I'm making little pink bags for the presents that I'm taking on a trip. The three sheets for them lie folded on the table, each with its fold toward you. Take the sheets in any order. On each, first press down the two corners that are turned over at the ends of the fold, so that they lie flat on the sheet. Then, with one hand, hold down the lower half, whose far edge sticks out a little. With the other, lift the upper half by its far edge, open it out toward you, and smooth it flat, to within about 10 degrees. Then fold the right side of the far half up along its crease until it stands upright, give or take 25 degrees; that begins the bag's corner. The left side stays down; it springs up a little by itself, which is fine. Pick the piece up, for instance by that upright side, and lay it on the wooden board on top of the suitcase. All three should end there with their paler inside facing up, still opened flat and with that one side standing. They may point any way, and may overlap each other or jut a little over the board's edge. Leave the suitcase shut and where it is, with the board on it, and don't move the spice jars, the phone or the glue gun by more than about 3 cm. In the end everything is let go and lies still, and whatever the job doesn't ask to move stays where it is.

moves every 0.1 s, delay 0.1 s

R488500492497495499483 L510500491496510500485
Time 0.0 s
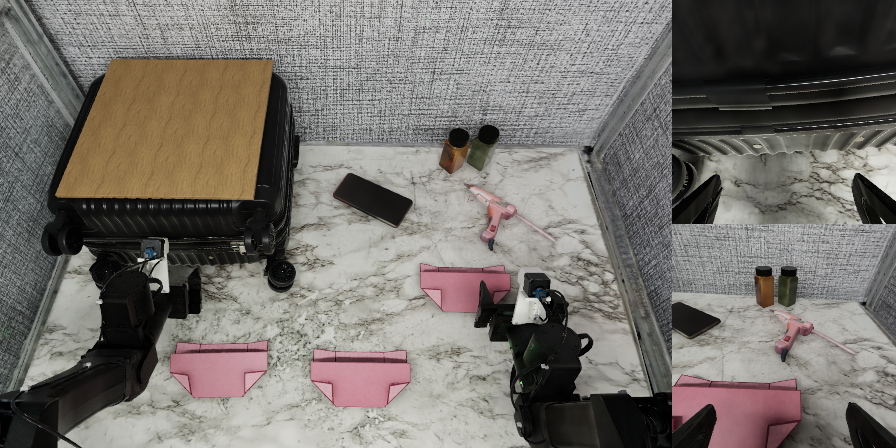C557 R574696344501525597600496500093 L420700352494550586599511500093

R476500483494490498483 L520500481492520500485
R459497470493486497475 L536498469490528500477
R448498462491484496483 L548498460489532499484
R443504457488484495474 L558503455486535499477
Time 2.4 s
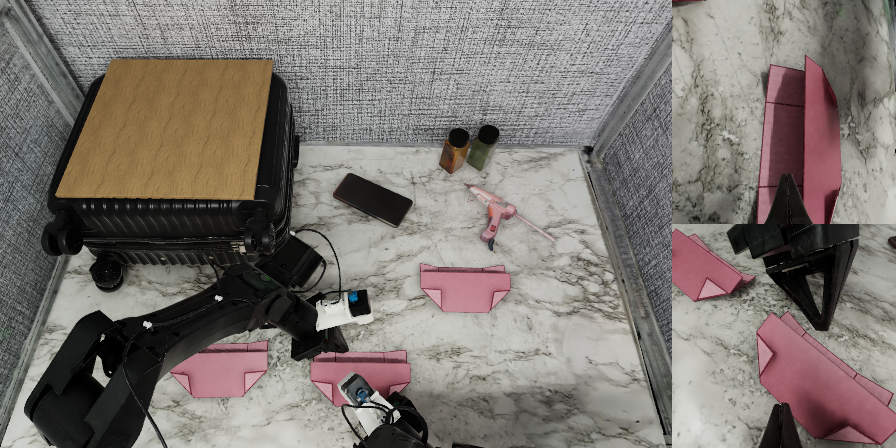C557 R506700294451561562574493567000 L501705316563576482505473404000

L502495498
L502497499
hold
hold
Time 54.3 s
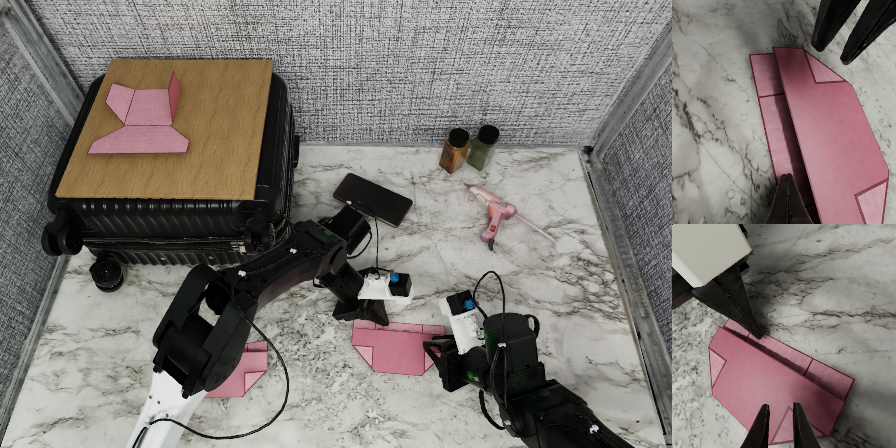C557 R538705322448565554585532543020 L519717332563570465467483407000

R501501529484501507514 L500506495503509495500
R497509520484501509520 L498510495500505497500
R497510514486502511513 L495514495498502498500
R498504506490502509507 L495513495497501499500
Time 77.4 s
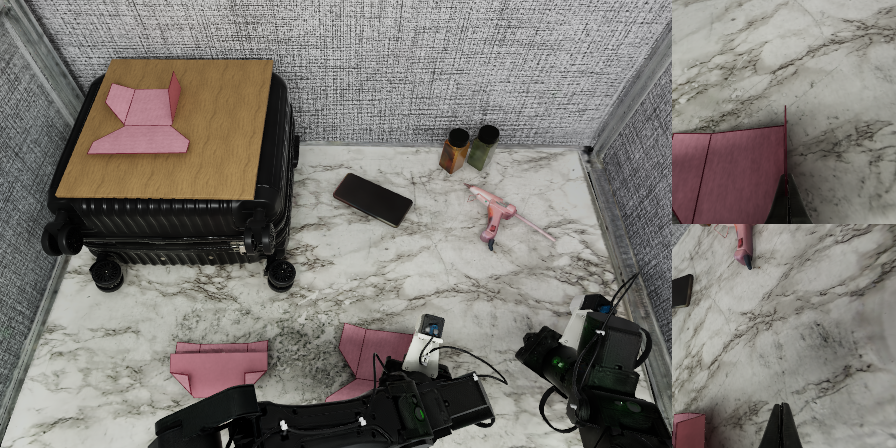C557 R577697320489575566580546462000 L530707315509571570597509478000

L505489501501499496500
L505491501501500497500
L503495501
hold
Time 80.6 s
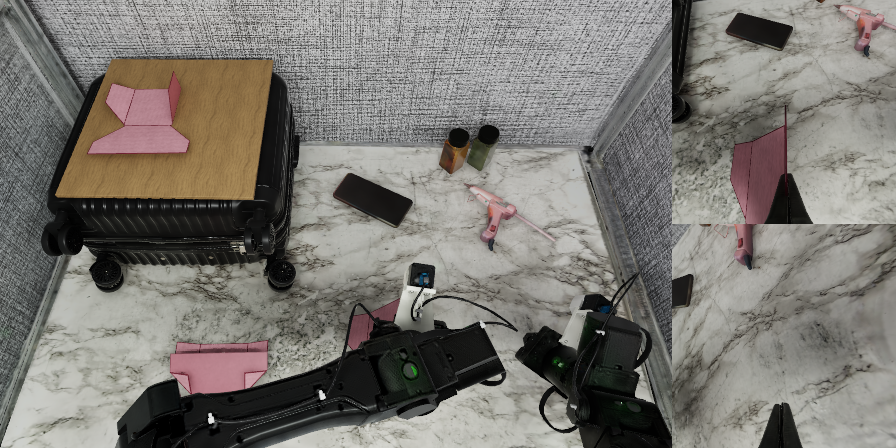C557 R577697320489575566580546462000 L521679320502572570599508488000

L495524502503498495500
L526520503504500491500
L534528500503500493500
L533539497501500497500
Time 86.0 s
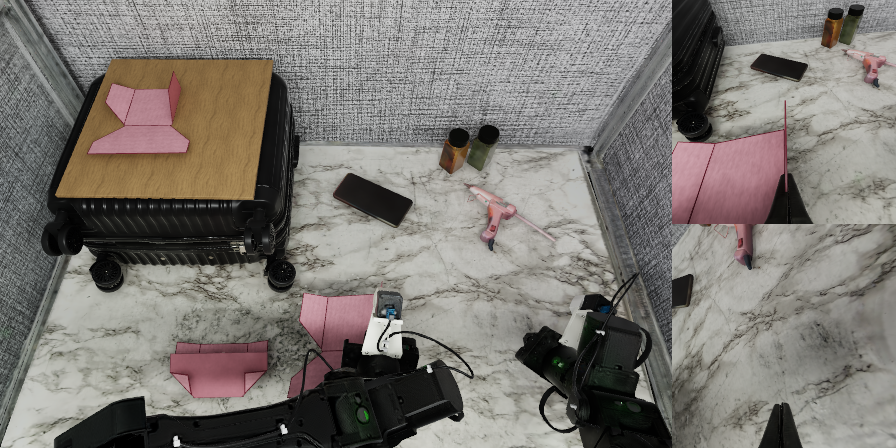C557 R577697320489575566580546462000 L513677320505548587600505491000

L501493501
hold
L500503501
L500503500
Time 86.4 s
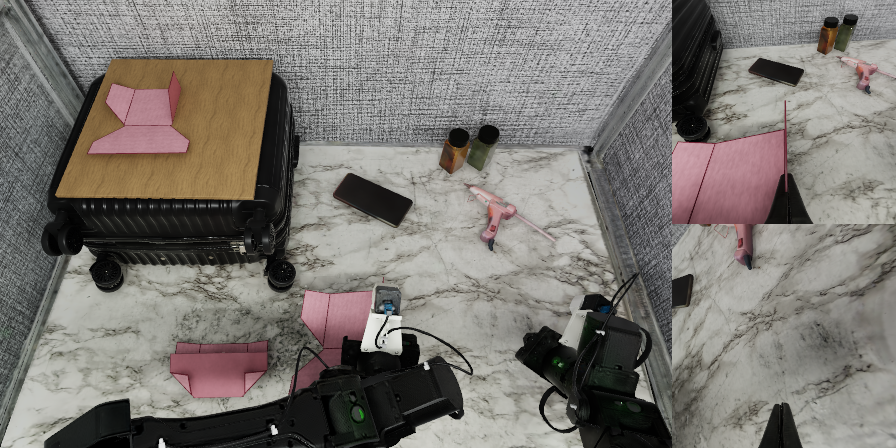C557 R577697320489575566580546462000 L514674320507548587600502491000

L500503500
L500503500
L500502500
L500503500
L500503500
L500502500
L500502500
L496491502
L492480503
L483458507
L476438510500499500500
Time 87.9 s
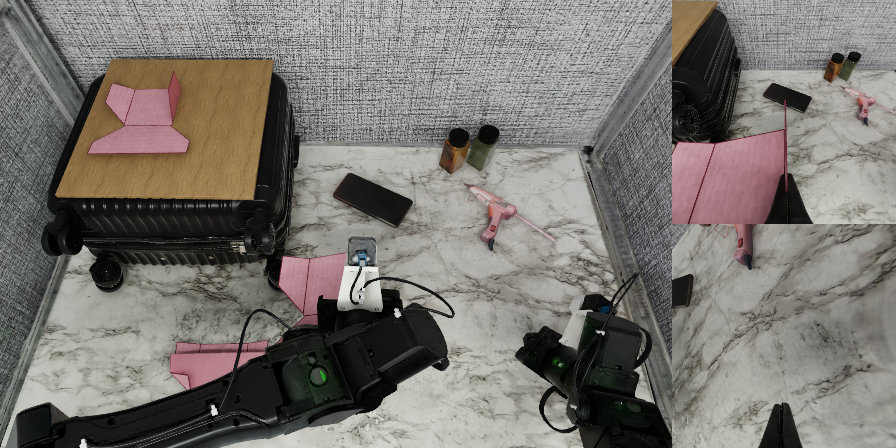C557 R577697320489575566580546462000 L505650328505546588600497496000

L460455531498502506500
L459461536498503506500
L458470541498504505500
L459475544499505504500
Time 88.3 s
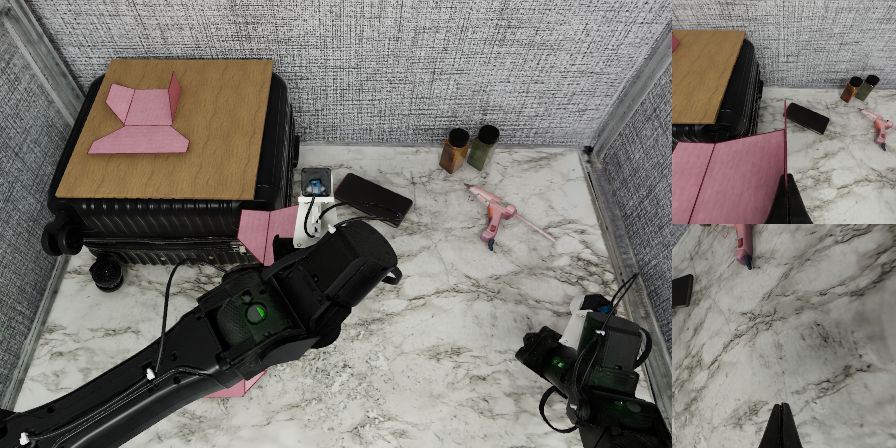C557 R577697320489575566580546462000 L491636341500548588600499501000

L461481546499506502500
L464484549500507501500
L467485551502508499500
L470490555503508500500
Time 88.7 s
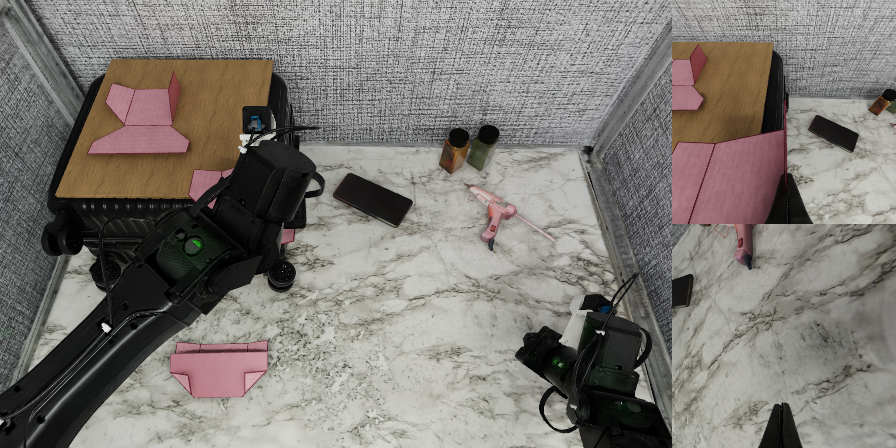C557 R577697320489575566580546462000 L473631357496550586600502504000

L472496556502508500500
L472496557502508500500
L470493557503508499500
L468490556504508499500
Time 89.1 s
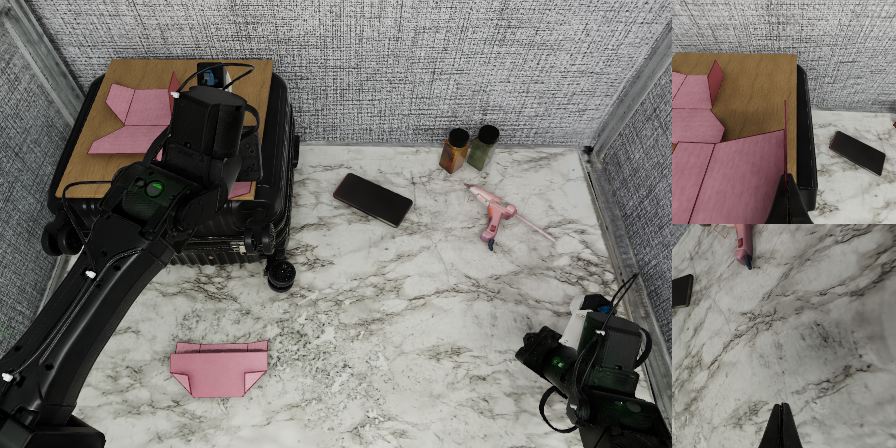C557 R577697320489575566580546462000 L457632375495552585600502505000

L471490550505507500500
L476491544504507500500
L503507532504508500500
L526522522503508500500
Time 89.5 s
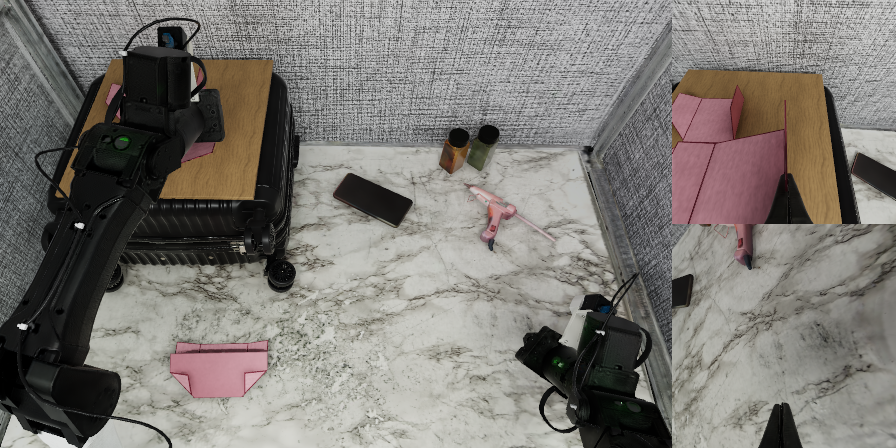C557 R577697320489575566580546462000 L443632390494551586600501506000

L537536512502507500500
L540538509503506500500
L530534507505504499500
L519525507508501499500
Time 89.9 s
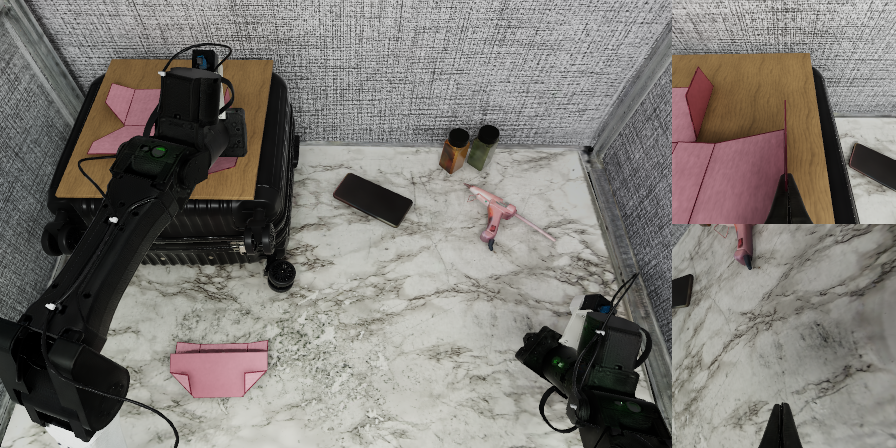C557 R577697320489575566580546462000 L452647392499555583600502499000

L512514507511500498500
L508504506513499497500
L505500503511500497500
L504501501507500498500
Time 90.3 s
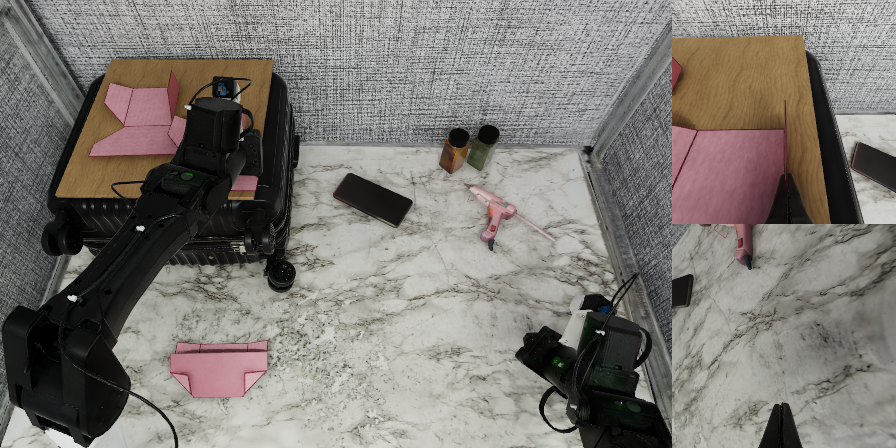C557 R577697320489575566580546462000 L455656394499551586600502500000

L504500500504501499526
L504499499502501499526
L504498498502501500518
L504496499
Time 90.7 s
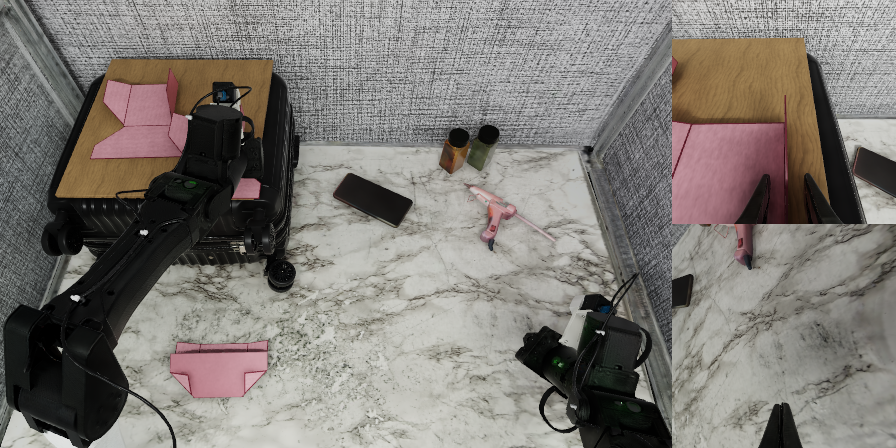C557 R577697320489575566580546462000 L455657394499549587600502500025

L504496499
L504495499503501499500
L504483491503501499500
L503470483503501499500
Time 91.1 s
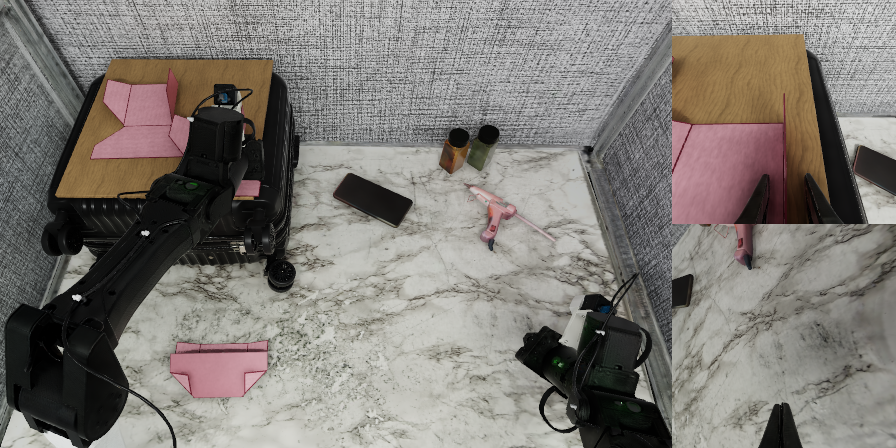C557 R577697320489575566580546462000 L455658394499549587600502500026

L501454468503501499500
L499445456
L497449445
L496461439
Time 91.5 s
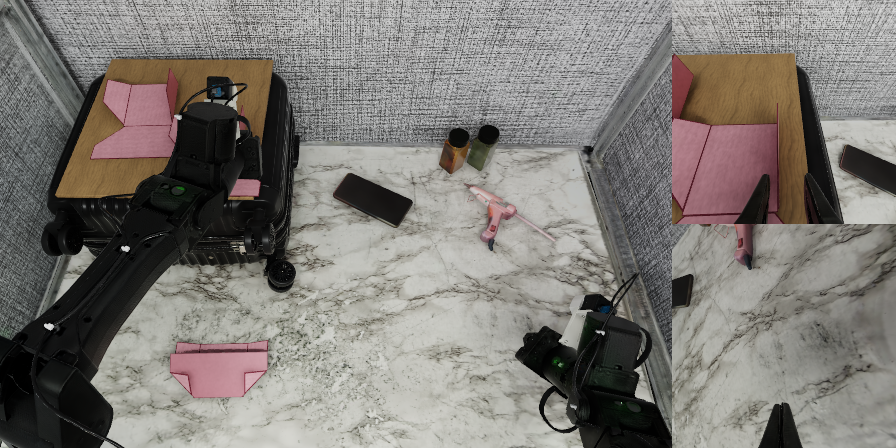C557 R577697320489575566580546462000 L457645385501545589600500498026

L496480437497498501500
L495491439495498502500
L495501459495498502500
L494504479496498502500
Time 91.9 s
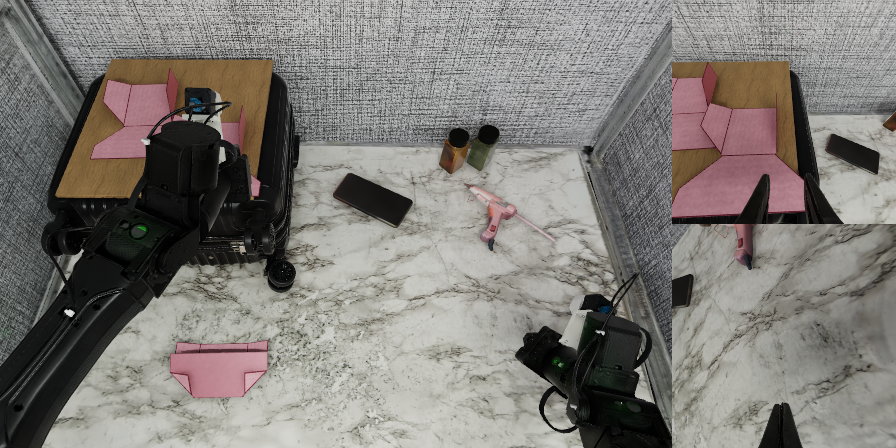C557 R577697320489575566580546462000 L458633366503543590600500497026

L495508494496498501500
L495511499496498502500
L496509499497498501500
L497508500497498501500
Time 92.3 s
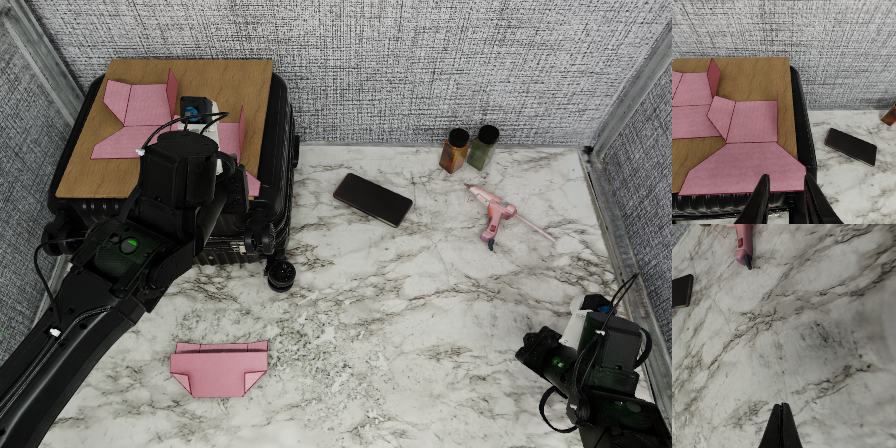C557 R577697320489575566580546462000 L457633363502544590600500498026

L498507500
L499504501
L499503501
L500501502
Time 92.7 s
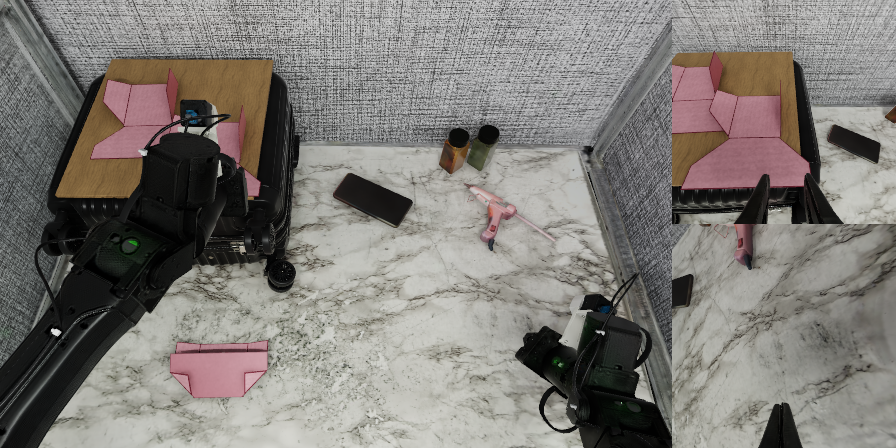C557 R577697320489575566580546462000 L456635362500546589600501499026

hold
hold
L500498501
L500496500
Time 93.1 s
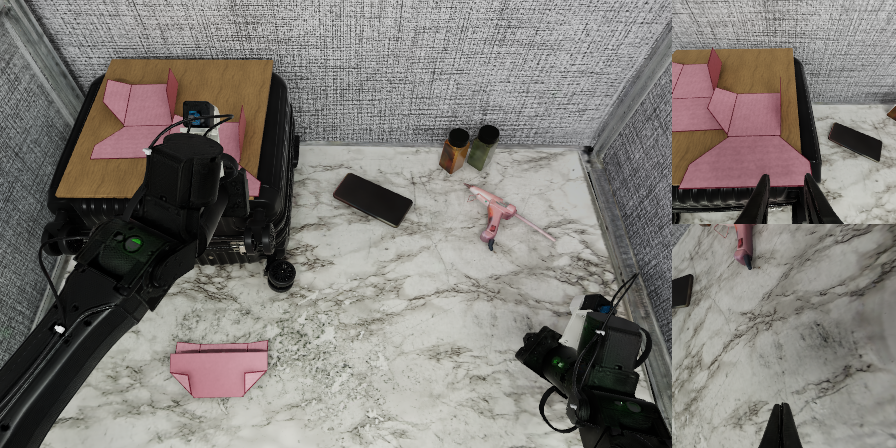C557 R577697320489575566580546462000 L456636362500547588600501499026

L500496500
L500496500
L500496500
R486500498502494498500 L498506494498511501500
R471501496504489495500 L496516488495521502500
R451501492506485493500 L494531477492530502495
R440500491507486493500 L498539467492537502495
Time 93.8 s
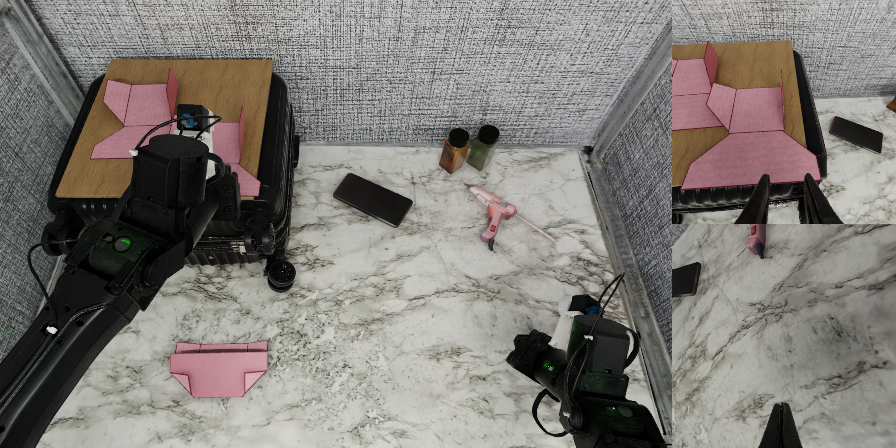C557 R570698319484574566584545470000 L453640362505551586600502493025

R438499492507488492500 L504542461492541502492
R441499494508492492500 L508541460493544501494
R445499496509494492500 L510540459493545501492
R445499498509495492500 L510543456492545501495
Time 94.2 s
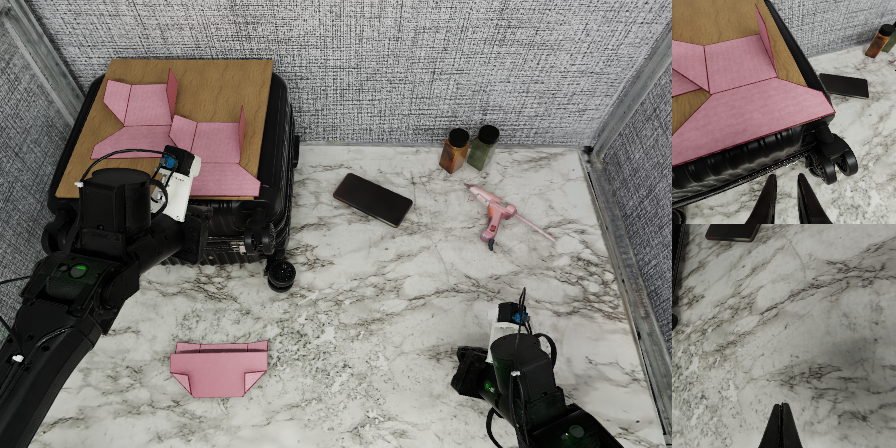C557 R546698313473570565592540496000 L447654352528561574593501464015

R445498500510496493500 L510546453492546500494
R441492502512495494500 L509547451491546500500
R435484506514494497500 L507549451491546499500
R431479507515493499500 L507553451489546499500
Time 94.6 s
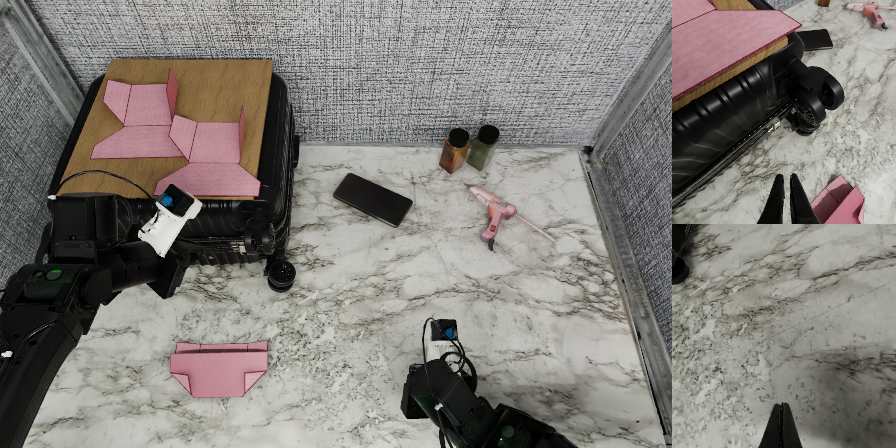C557 R526703308472572563596527512000 L444667342549569554575498434006

R429481505514491499500 L506557451488545498494
R429484502513490497500 L505556451488544497494
R428487500512489496500 L503552455489543496500
R428488499512488495500 L502548459491542495500
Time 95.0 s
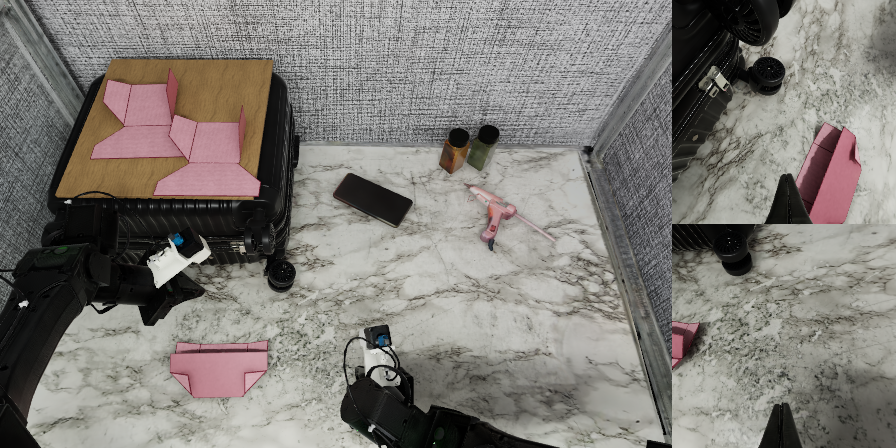C557 R503702306465568565594521528000 L441686332561577521546488412000

R428490497511487495500 L502540466492542495500
R429492496511486494500 L502534470492541495500
R428494495511485493500 L502518476494530496500
R428495494511485492500 L504505478495519495500
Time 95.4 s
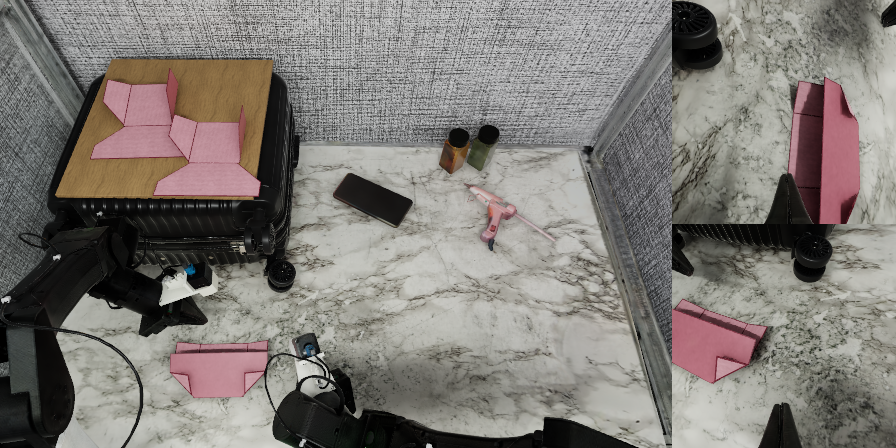C557 R480701304458564564589514544000 L438702327563577491511480403000

R428496492511485492500 L506494479496510495500
R429498492510484491500 L508492482495506495500
R438501492510484489500 L508493484495503495500
R447504493509484488500 L508494485494502496500
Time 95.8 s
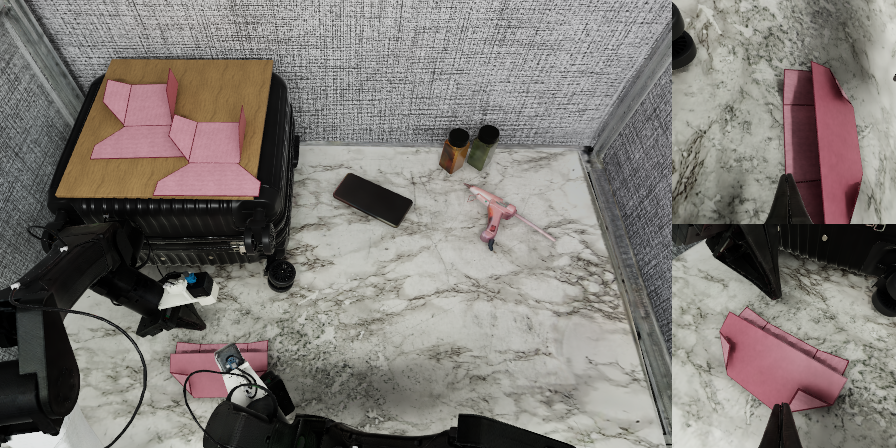C557 R455699301450560562581506559000 L438704325562577485500481402000

R470506494507488489500 L507494487495501496500
R487508495504492491500 L507495489495501496500
R498509496502495493500 L505496493497500497500
R499508497501497495500 L504497496498499497500
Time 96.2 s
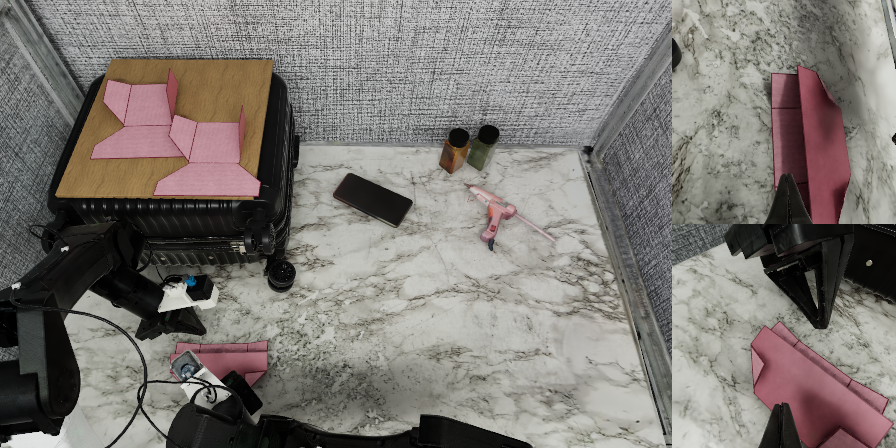C557 R445699300447559561574498567000 L439703322563575481498478403000

R498507497500498496500 L503499498
R498507497500498496500 L502500499
R498506497500498497500
R498504498
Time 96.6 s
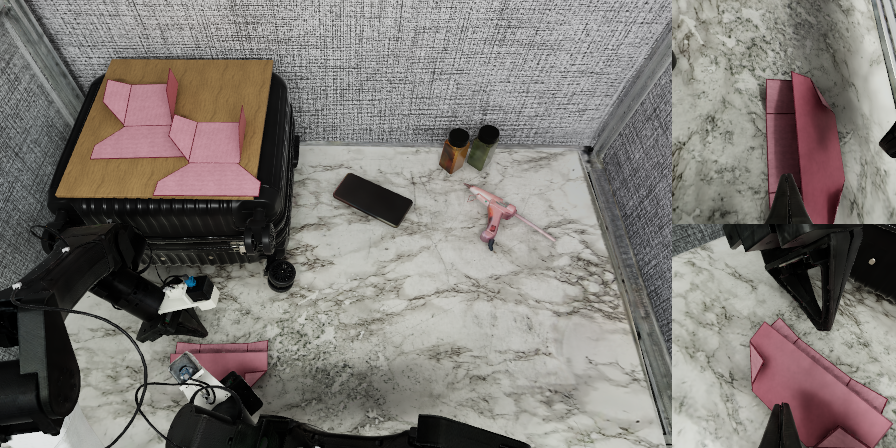C557 R445700300448560560573495568000 L440702321565574480497476403000

R499501499
hold
hold
hold
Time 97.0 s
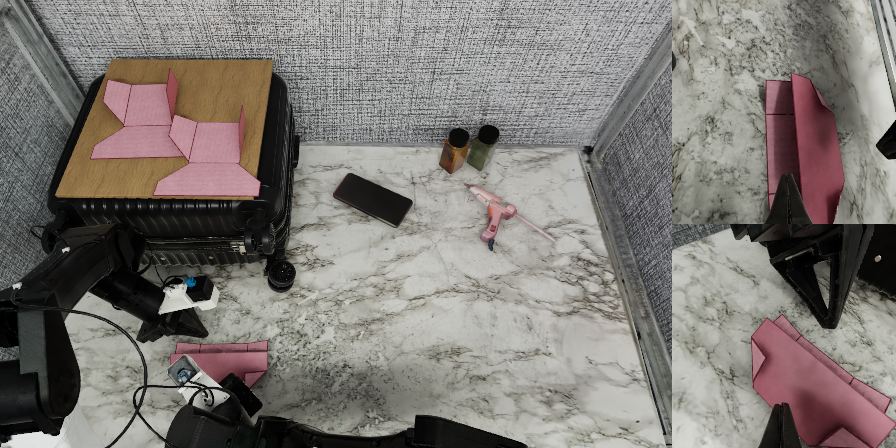C557 R445701300448561560572494569000 L440702321565573480498476403000

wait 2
R497501501 L499516500501499502500
R494501502 L499533498502498503500
R490503503 L499539499502498503500
R488504504 L498537504502499503500
R487505505 L497530508503500502500
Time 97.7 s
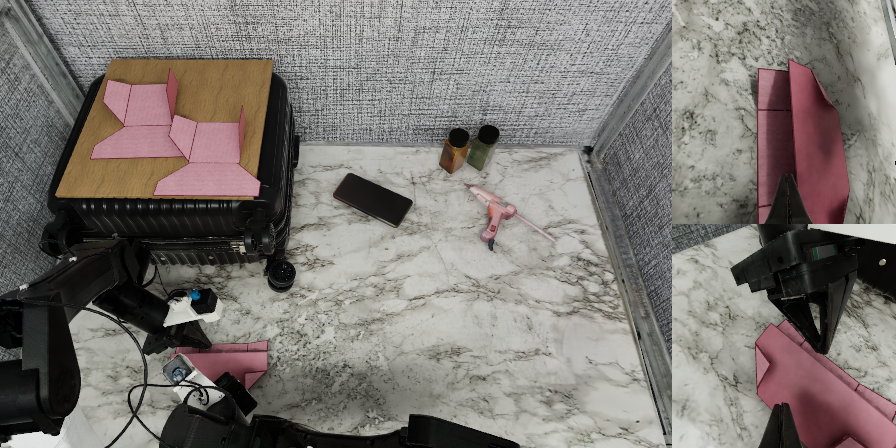C557 R442701300448561560572494569000 L440709318565574481499475403000

R488506506 L497528506
R488506507 L495525502
R488506507 L492524501
R488506507 L493519500
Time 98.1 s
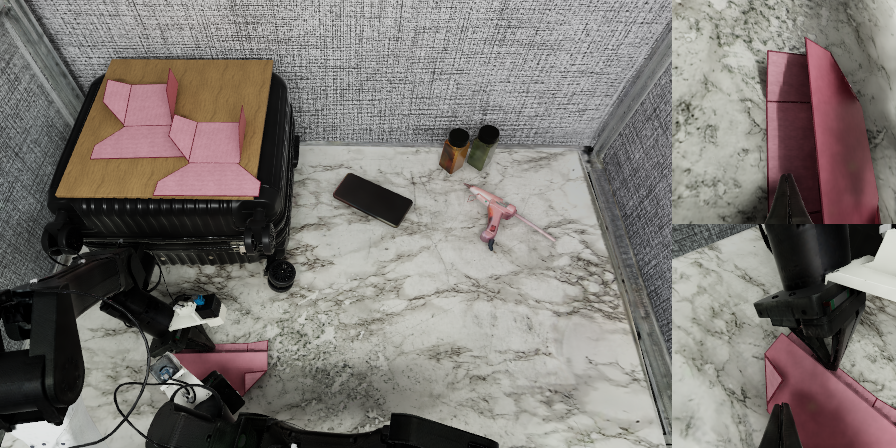C557 R437702301447560560572495569000 L440716319564574482499477403000

R488506507 L494514500
R489517509 L494512500
R490528511 L494512500
R495536513 L494512500
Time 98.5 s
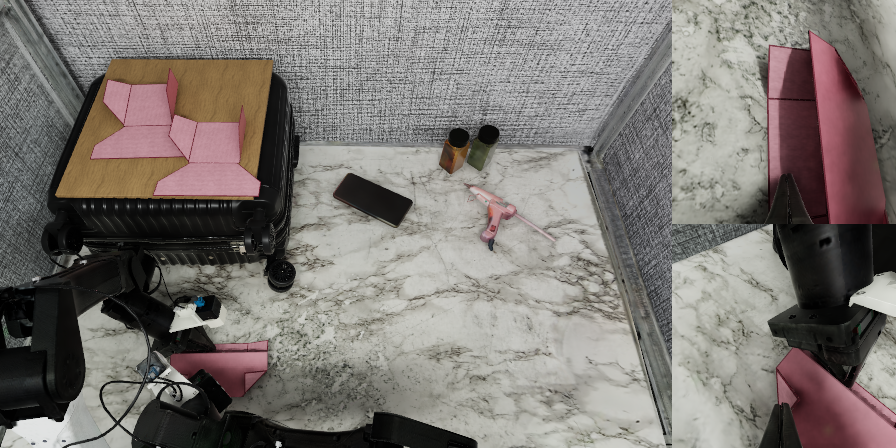C557 R432705302447561559572495570000 L440717319565574483500477403000

R499536516 L494512500
R500522515 L494511500500501503500
R500510513501501503500 L494511500500501504500
R503510510 L495511500500502504500
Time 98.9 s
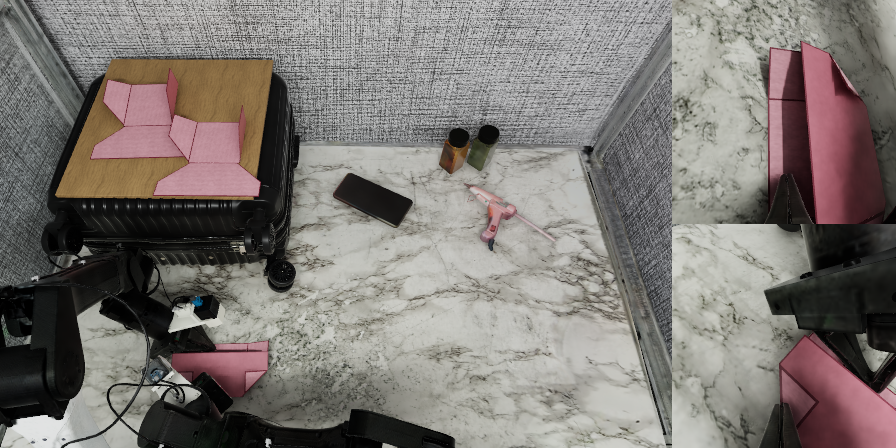C557 R430714303447561559571494570000 L440717319567572483500477403000

R506511508 L495511500500502504500
R512493504494504502500 L495511500500502504500
R517474501489506505500 L495511500500502505500
R538468499484509508500 L495511500500502505500
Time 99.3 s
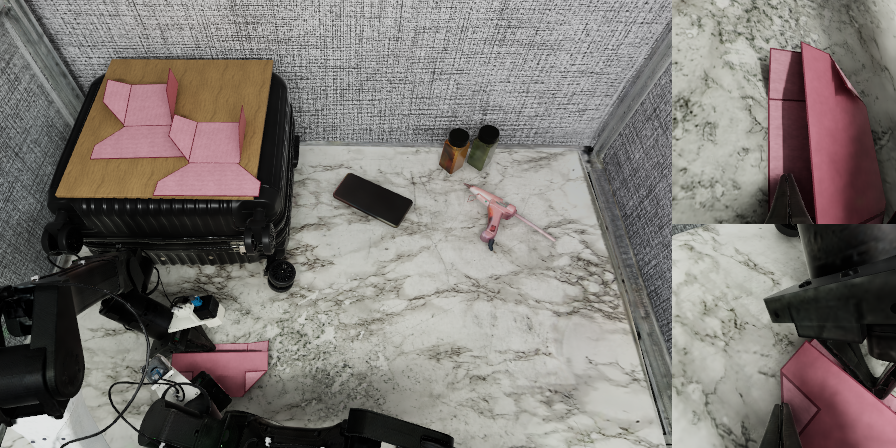C557 R430714303446561558571496570000 L440717319567572483500477403000

R555462498481512511500 L495511500500502505500
R566468503480514513500 L495511500500502505500
R567478508480515515500 L495511500500502505500
R553498511482513513500 L495511500500502505500
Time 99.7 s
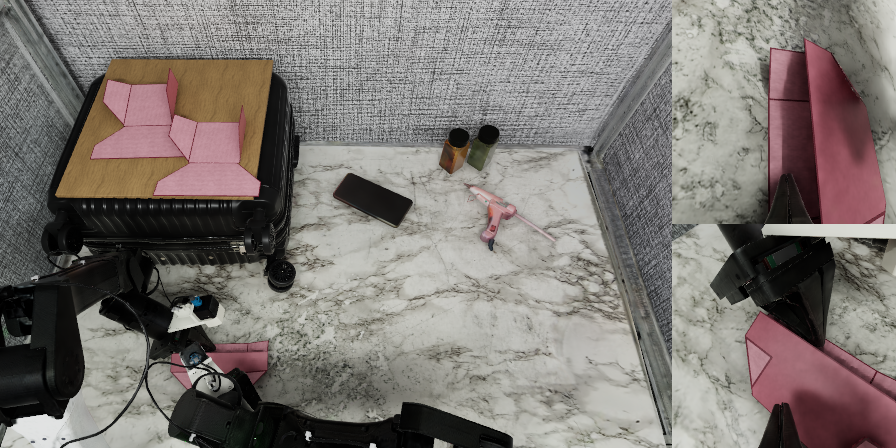C557 R446707302448567553578512562000 L440717319567572483500477403000

R538512511485511512500 L495511500500502505500
R515520510490507510500 L495511500500502505500
R503523508495504509500 L495511500500502505500
R496515508498503508500 L495511500500502505500
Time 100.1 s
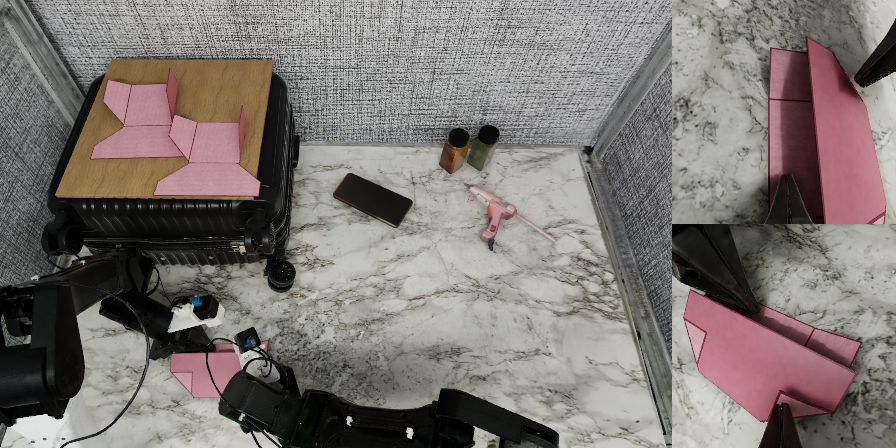C557 R459712305450572548583524551000 L440717319567572483500477403000

R499515506499502505500 L495511500500502505500
R503509504499502503500 L495511500500502505500
R506509503499502502500 L495511500500502505500
R508491503497503502514 L498502502502506505500
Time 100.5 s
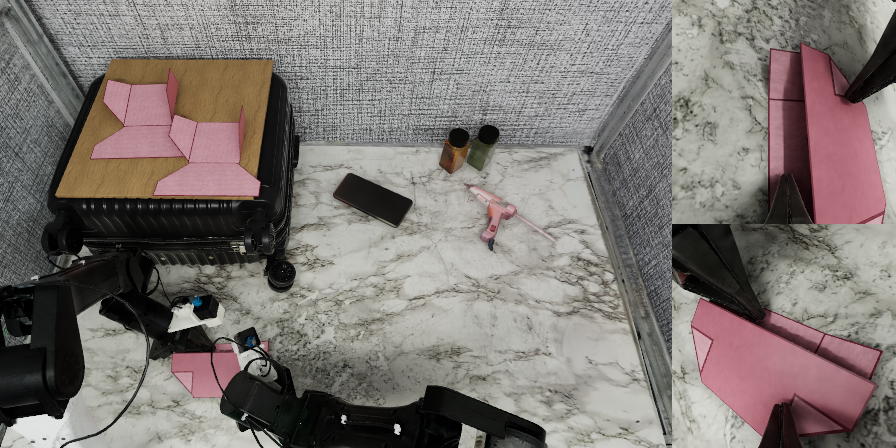C557 R456714306446569548581528551000 L440717319567572483500477403000

R508473503496503502510 L501494503504511504500
R510466516494504503521 L500495501505514504500
R510460531493505505513 L499496498506516503500
R505466543492506508522 L499501495504512501500
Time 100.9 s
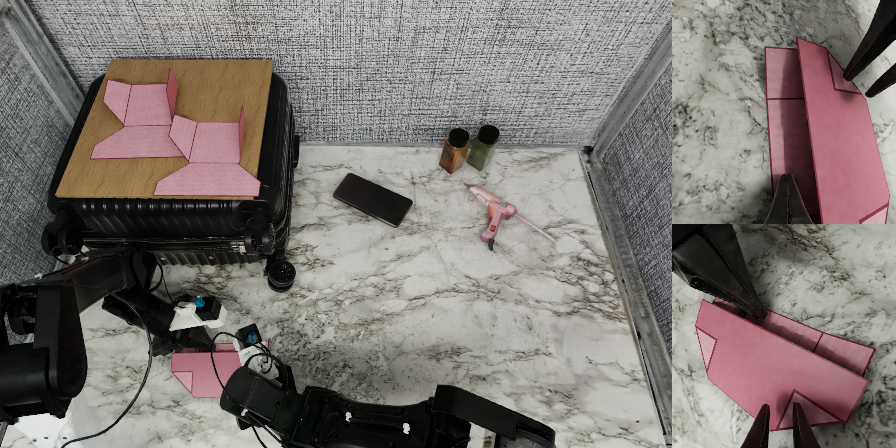C557 R457711307446570546582531549020 L440717320564574481493481402000

R503478545491505509514 L499505495501508500500
R501494531489504509519 L497509494499505501500
R500508518487503509513 L494512494498503501500
R501514506489502505507 L495512494498502502500
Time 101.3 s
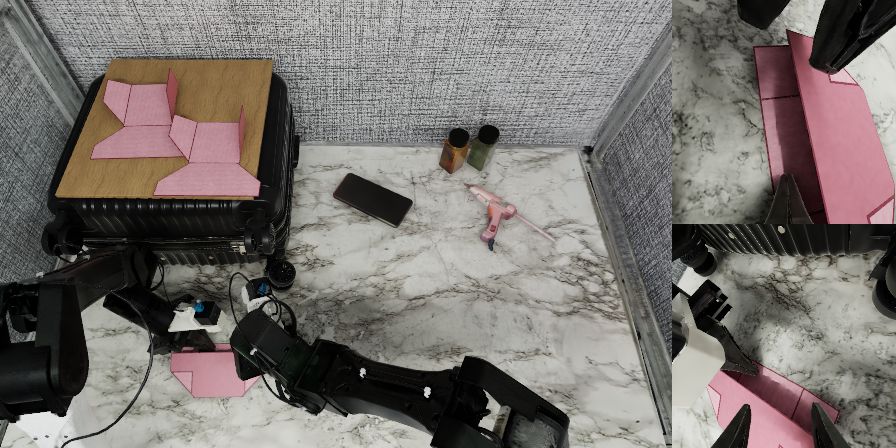C557 R457703321443568545581542540046 L440717320564574480486485402000

R500509502493501504500 L496512494497503503500
R499499502497501504500 L496511494498503504500
R500496503499501504500 L496511494498503504500
R501496504499502503500 L496511494497503504500
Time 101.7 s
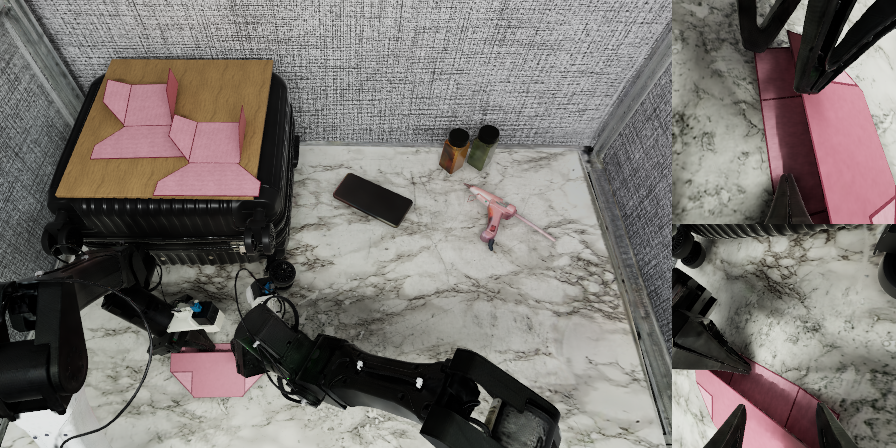C557 R457707321442571540581546537050 L440717320565573480486485402000

R501496505500502503500 L496512494497503504500
R502496505 L496511494497503504500
R502497504 L496511494497503505500
R502498502 L496511494497503505500
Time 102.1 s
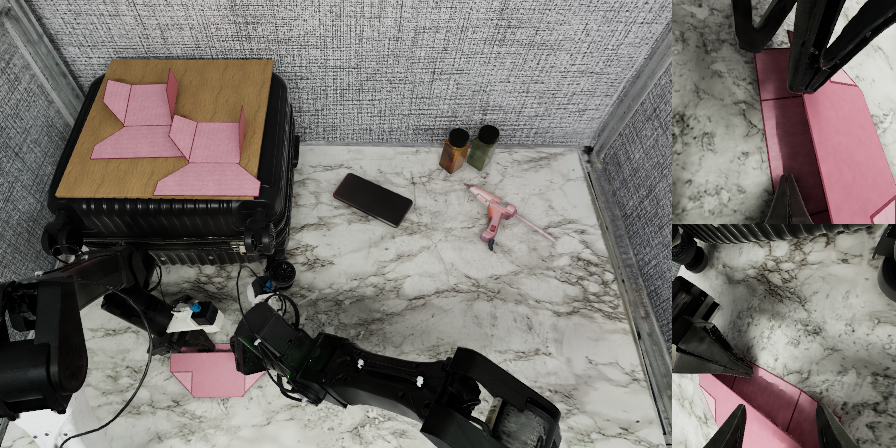C557 R457706322441570540580548536050 L440717320566573480486486402000

R501500499 L495511494497502505500
R501500498 L495512494497502505500
R502500499 L495512494497502505500
L496512494497503505500
